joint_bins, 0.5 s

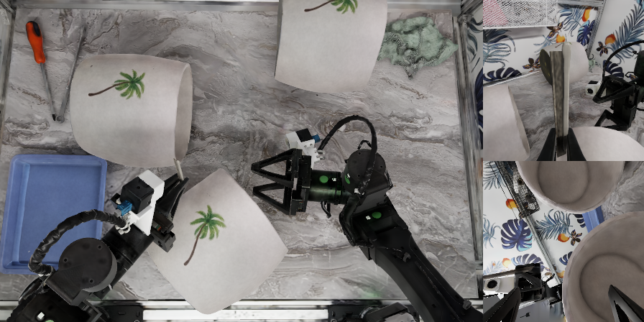R joints 21 85 41 28 -63 95, 287 -41 206, 10 99 -13, -36 -8 -93, 88. L joints -39 53 50 -12 0 -6, 269 90 306, 76 -59 -27, -59 -80 10, 11. Camera 199 5 902, 17 -2 -98, 0 -100 2

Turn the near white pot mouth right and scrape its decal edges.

139 130 131 131 132 132 240 128 128 128 128 128 128 0
